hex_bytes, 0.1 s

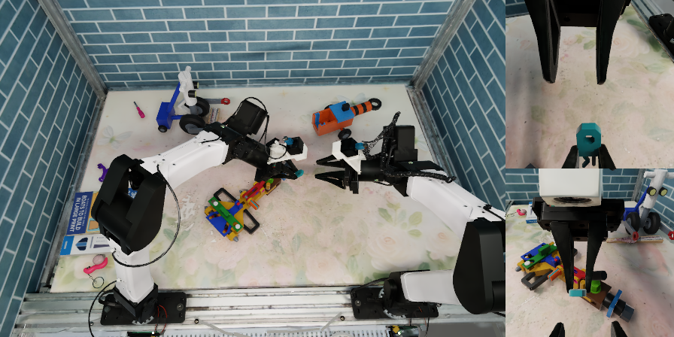R 159 661 390, -93 30 19, 18 -7 98, 35. L 94 686 394, 82 56 -14, -18 2 -98, 16. Camera 833, -1 86 51, 100 1 0

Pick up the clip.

8008008008008008009E97FB7FF805800800800FFF
